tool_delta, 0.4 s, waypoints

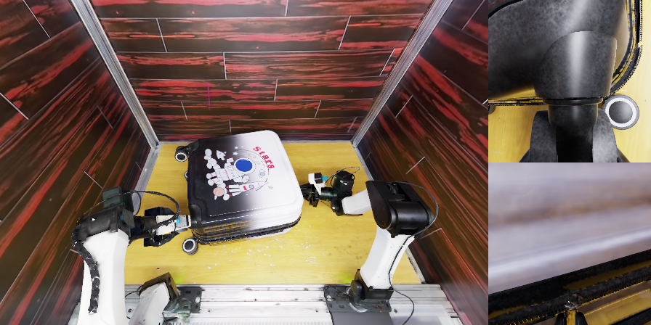R 206 690 410, -97 9 21, 21 4 98, 8. L -226 603 231, 42 82 37, 14 35 -93, 52. Camera 797, -1 78 63, 100 1 0

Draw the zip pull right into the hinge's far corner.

R503579535503499502495 L498499500500499501462
